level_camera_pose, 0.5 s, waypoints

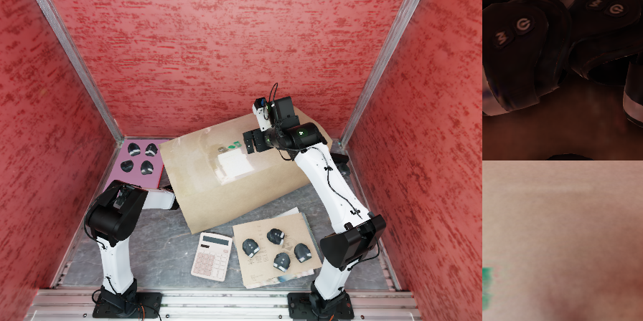R 65 541 548, -31 66 68, 91 0 41, 90. L -102 851 535, 67 60 44, 56 -2 -83, 54. Camera 878, 1 77 64, 100 -1 0
R516635387469566568591500541090 L474713384567560544556498417054

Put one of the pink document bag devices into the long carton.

R516635387469566568591500541091 L476712385567559544555499417019
